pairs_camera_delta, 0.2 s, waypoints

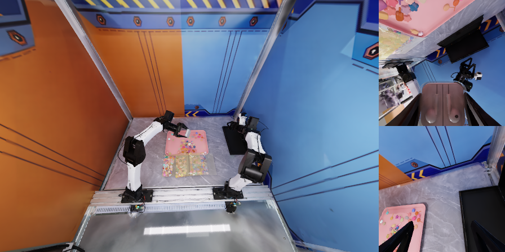R 348 -7 887, -26 -27 93, 92 21 32, 86. L -20 55 845, 89 37 28, 31 -92 23, 59. Camera 892, 0 -65 -76

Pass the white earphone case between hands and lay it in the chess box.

R: position x=-44 y=+8 z=-15 rotation rx=+3.3 ry=-6.5 rz=+4.3 grip=+1 | L: position x=+26 y=-7 z=+3 rotation rx=-5.6 ry=+2.8 rz=-0.7 grip=-7
